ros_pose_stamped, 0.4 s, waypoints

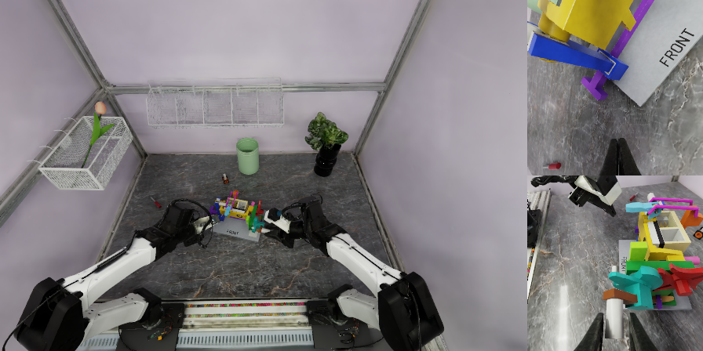R 229 -81 147, 21 84 -50, 97 -25 -1, 26. L 280 177 96, 59 -20 -78, -79 -35 -51, 0. Camera -117 -55 878, 63 -1 -77, -2 -100 0
right_pose: {position: {x: 0.2294, y: -0.0808, z: 0.1470}, orientation: {x: -0.685, y: -0.528, z: -0.395, w: 0.309}}
right_gripper: {position: 0.0258}
left_pose: {position: {x: 0.2800, y: 0.1772, z: 0.0965}, orientation: {x: -0.760, y: 0.560, z: -0.314, w: 0.102}}
left_gripper: {position: 0.0000}

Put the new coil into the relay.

right_pose: {position: {x: 0.2296, y: -0.0810, z: 0.1469}, orientation: {x: -0.686, y: -0.528, z: -0.395, w: 0.309}}
right_gripper: {position: 0.0254}
left_pose: {position: {x: 0.3259, y: 0.1844, z: 0.1367}, orientation: {x: -0.823, y: 0.433, z: -0.355, w: 0.102}}
